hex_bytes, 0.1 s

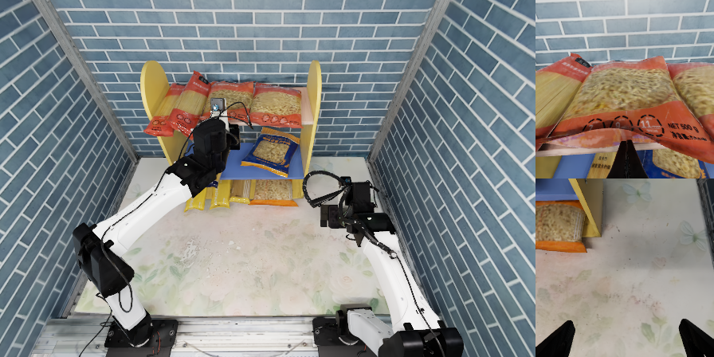R 228 682 424, 0 79 62, 100 0 1, 92. L -124 461 601, 3 10 99, 100 2 -3, 0. Camera 881, 0 77 64, 100 0 0

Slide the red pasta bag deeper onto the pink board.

8008008008008008000008018018057FE7F480CFFF
